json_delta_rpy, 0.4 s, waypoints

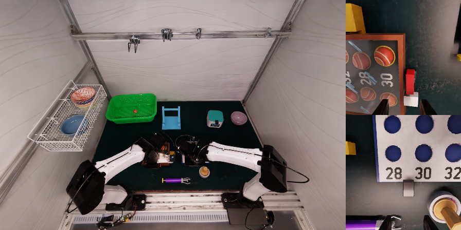R 183 -53 104, 25 1 -97, -1 -100 -1, 37. L 188 153 82, 13 -10 -99, -99 3 -14, 34. Camera -129 57 874, 65 0 -76, -1 -100 -1

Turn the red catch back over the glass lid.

{"right": {"grip": 0.41}, "left": {"position": {"x": -3.1, "y": -2.8, "z": -19.3}, "rotation": {"roll": 5.2, "pitch": 6.4, "yaw": 1.1}}}
